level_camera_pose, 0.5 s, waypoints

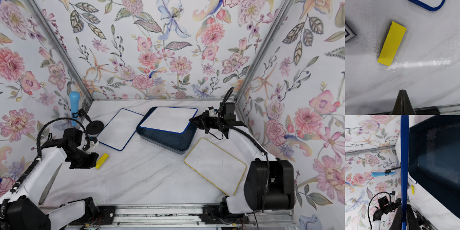R 101 577 445, -83 38 41, 29 92 -27, 6. L -388 699 261, 9 99 11, 100 -9 -4, 0. Camera 794, 0 77 64, 100 0 0
R525644361417538541529592473006 L403675315509599511600491496000

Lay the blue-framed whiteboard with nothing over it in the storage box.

R526638363413528540525596487000 L403674315508599510600492496000
